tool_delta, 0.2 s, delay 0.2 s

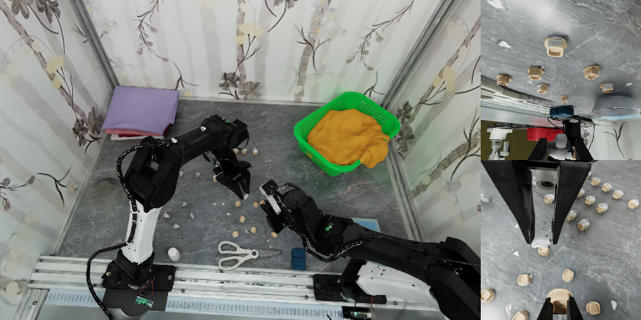R 92 775 358, -54 59 60, 73 -3 68, 13. L 23 782 404, 40 79 -48, 73 4 68, 19. Camera 877, 1 83 56, 100 -2 0

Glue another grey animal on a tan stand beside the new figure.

R528491502500520503494 L487504498499495497495
